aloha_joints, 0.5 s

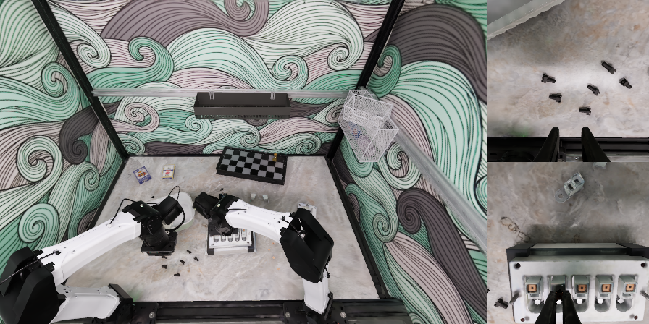R joints 55 108 82 -52 12 51, 258 1 93, 29 4 -95, 6 -100 -3, 7. L joints -32 76 52 -67 0 -33, 169 195 97, -1 1 -100, 0 -100 -1, 22. Camera -123 -65 854, 69 -1 -72, 0 -100 1
[-0.559, 1.329, 0.905, -1.162, 0.000, -0.573, 0.24, 0.955, 1.890, 1.427, -0.905, 0.212, 0.884, 0.07]

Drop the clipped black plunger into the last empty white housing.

[-0.559, 1.329, 0.905, -1.162, 0.000, -0.573, 0.24, 0.955, 1.897, 1.418, -0.899, 0.206, 0.880, 0.00]
